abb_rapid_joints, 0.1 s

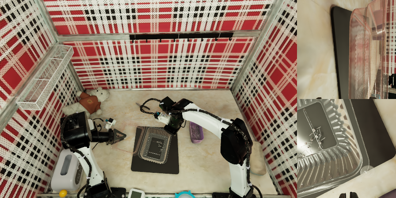R joints 42 117 99 -65 0 -15, 306 -19 113, 8 8 -99, 84 -54 2, 6. L joints 23 116 54 -47 65 31, 295 261 49, 21 -90 -39, -9 -41 91, 47. Camera -148 64 899, 66 5 -75, 5 -100 -3
T_ROB_R: MoveAbsJ [42.4,116.6,98.8,-65.5,-0.4,-14.6], vmax, fine, tool0;
T_ROB_R: g_MoveTo 5.5;
T_ROB_L: MoveAbsJ [22.7,115.7,54.0,-47.1,65.1,31.0], vmax, fine, tool0;
T_ROB_L: g_MoveTo 47.5;

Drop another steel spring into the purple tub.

T_ROB_R: MoveAbsJ [36.8,111.6,91.8,-61.5,-2.7,-20.7], vmax, fine, tool0;
T_ROB_R: g_MoveTo 3.5;
T_ROB_L: g_MoveTo 47.9;
